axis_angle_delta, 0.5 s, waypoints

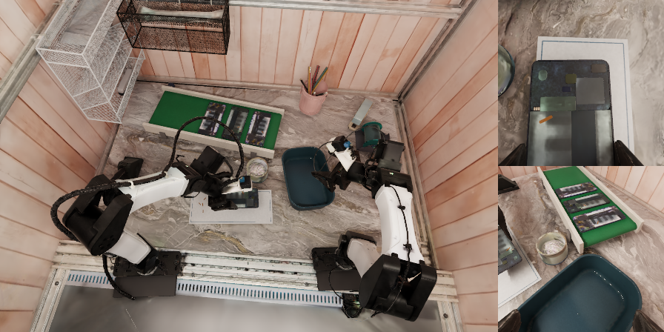R 247 -238 186, 55 67 -51, 77 -64 -2, 92. L 196 38 59, -1 -56 -83, -100 1 0, 70. Camera -151 0 942, 46 -2 -89, -3 -100 0

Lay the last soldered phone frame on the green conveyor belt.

right position: 0.0 0.0 0.0; rotation: 0.63 -0.19 0.75 0.1; gripper: 9.3
left position: 6.0 2.2 6.2; rotation: -0.17 -0.17 0.97 13.8; gripper: 5.7
